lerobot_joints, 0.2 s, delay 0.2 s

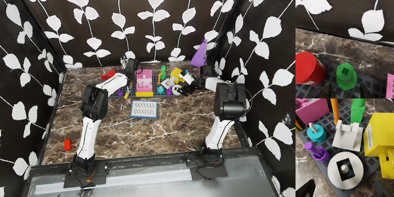R joints -10 105 65 -18 -36 -44, 434 -266 80, 49 52 -70, 72 -69 -1, 87. L joints -30 134 109 -19 -37 -28, 572 96 116, 79 24 -57, 27 -96 -2, 39. Camera -160 3 880, 55 -4 -84, -9 -100 -1
{"right_j1.pos": -10.1, "right_j2.pos": 105.2, "right_j3.pos": 64.5, "right_j4.pos": -18.0, "right_j5.pos": -36.5, "right_j6.pos": -44.1, "right_grip.pos": 97, "left_j1.pos": -29.6, "left_j2.pos": 133.8, "left_j3.pos": 109.0, "left_j4.pos": -19.2, "left_j5.pos": -37.0, "left_j6.pos": -28.3, "left_grip.pos": 44}

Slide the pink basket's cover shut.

{"right_j1.pos": -10.1, "right_j2.pos": 105.2, "right_j3.pos": 64.5, "right_j4.pos": -18.0, "right_j5.pos": -36.5, "right_j6.pos": -44.1, "right_grip.pos": 96, "left_j1.pos": -35.0, "left_j2.pos": 127.7, "left_j3.pos": 102.3, "left_j4.pos": -15.9, "left_j5.pos": -34.8, "left_j6.pos": -26.5, "left_grip.pos": 43}
